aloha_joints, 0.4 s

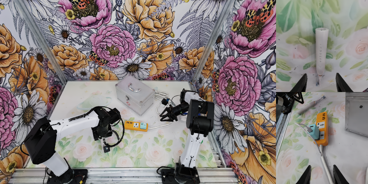R joints -11 118 82 -82 -52 -101, 313 -231 102, -14 82 -55, 94 -7 -34, 39. L joints -46 96 66 -67 -9 112, 197 141 74, 1 20 -98, -37 91 19, 49. Camera -130 -69 868, 65 -1 -76, 0 -100 1
[-0.796, 1.673, 1.144, -1.175, -0.155, 1.955, 0.52, -0.199, 2.067, 1.430, -1.438, -0.906, -1.757, 0.41]

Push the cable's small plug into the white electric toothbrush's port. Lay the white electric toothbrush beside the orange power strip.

[-0.769, 1.728, 0.995, -0.962, -0.157, 1.982, 0.52, -0.140, 1.977, 1.268, -1.220, -0.962, -1.610, 0.40]
